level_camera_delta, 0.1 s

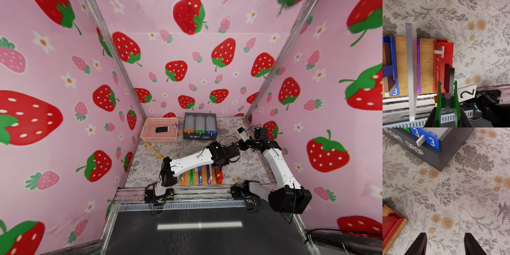R 351 689 419, -34 76 55, 85 0 52, 45. L 180 674 265, 23 94 23, 96 -26 6, 22. Camera 893, 0 77 63, 100 0 0

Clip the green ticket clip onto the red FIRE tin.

R500500500500500500501 L510511498501503503493
